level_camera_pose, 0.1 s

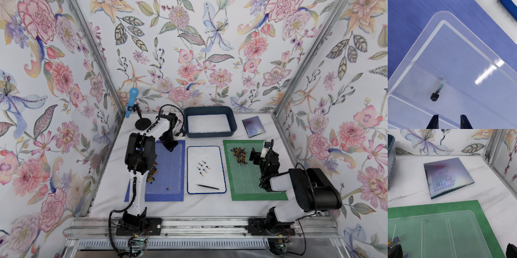R 398 783 503, 21 30 93, 98 -9 -19, 94. L -133 828 539, 0 100 -4, 63 -3 -77, 20. Camera 873, 1 76 64, 100 -1 0
R599696376521530593598491481094 L467707385500600496563497423020

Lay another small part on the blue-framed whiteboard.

L465707388500600499550499414021
